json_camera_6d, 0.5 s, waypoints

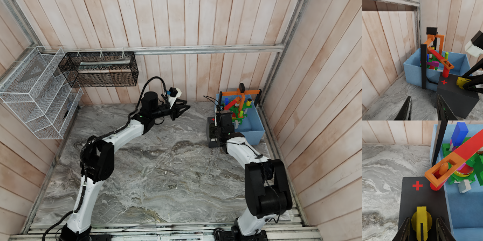R 174 31 949, 0 -18 98, 100 -4 -1, 36. L 24 -75 940, 91 -25 32, 40 71 -58, 32. Camera 903, -3 -63 -78
{"right": {"position": [0.174, 0.031, 0.949], "rotation": [-0.038, -0.983, -0.180, 0.999, -0.037, -0.009], "gripper": 0.036}, "left": {"position": [0.024, -0.075, 0.940], "rotation": [0.081, -0.660, -0.747, 0.397, 0.709, -0.584], "gripper": 0.032}}

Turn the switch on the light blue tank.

{"right": {"position": [0.174, 0.023, 0.904], "rotation": [-0.046, -0.986, -0.157, 0.999, -0.047, 0.002], "gripper": 0.036}, "left": {"position": [0.024, -0.075, 0.939], "rotation": [0.080, -0.660, -0.747, 0.396, 0.709, -0.584], "gripper": 0.032}}
